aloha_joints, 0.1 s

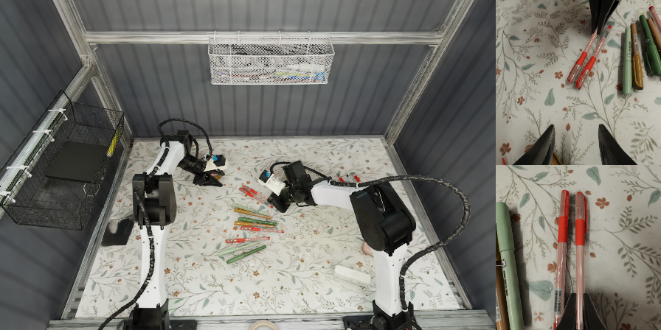R joints 27 120 74 -9 -17 -23, 422 -30 16, 36 52 -78, 82 -57 0, 8. L joints -2 145 128 -72 49 98, 484 156 65, -3 -74 -67, -98 14 -12, 46. Camera -134 61 877, 64 -1 -77, -2 -100 -1
[-0.044, 2.525, 2.226, -1.253, 0.857, 1.708, 0.48, 0.464, 2.095, 1.292, -0.151, -0.292, -0.401, 0.08]

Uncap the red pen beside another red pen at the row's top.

[-0.102, 2.367, 2.006, -1.082, 0.859, 1.679, 0.49, 0.428, 2.013, 1.372, -0.333, -0.389, -0.529, 0.04]
